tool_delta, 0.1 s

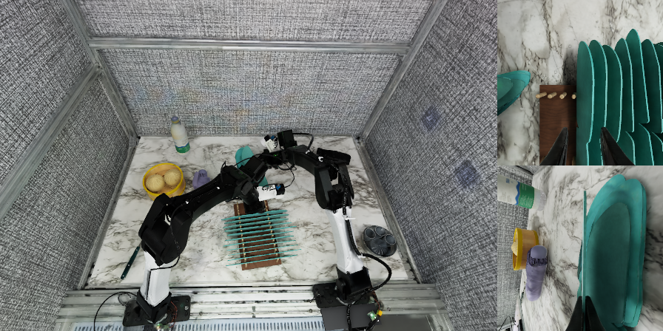R 50 845 668, -82 55 16, 57 78 25, 2. L 65 796 423, 42 91 7, 16 0 -99, 31. Camera 896, 2 79 61, 100 -3 0

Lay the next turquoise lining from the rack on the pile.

R501503500500501500498 L500500500500500500499
